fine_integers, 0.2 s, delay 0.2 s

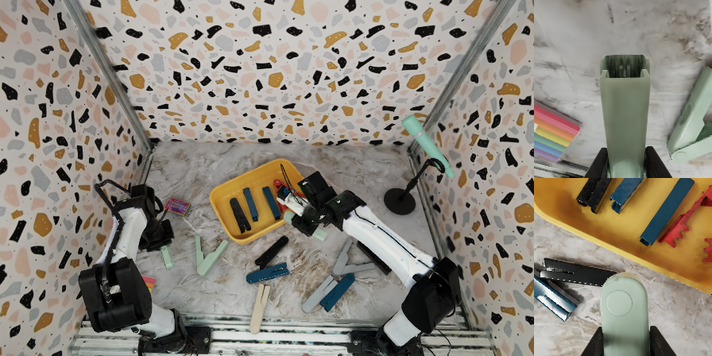R 311 -49 186, 27 35 -89, 83 -56 3, 31. L 252 379 108, 0 0 -100, 44 -90 0, 25. Camera -90 33 986, 57 2 -82, 2 -100 -1
31137,-4909,18550,-25468,-13617,-6236,3140,25242,37883,10812,30585,7027,-62,2534

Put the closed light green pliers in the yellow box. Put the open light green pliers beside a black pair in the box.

43610,-4768,16288,-28580,-10726,-6716,0,25239,37881,10809,30591,6999,-64,0
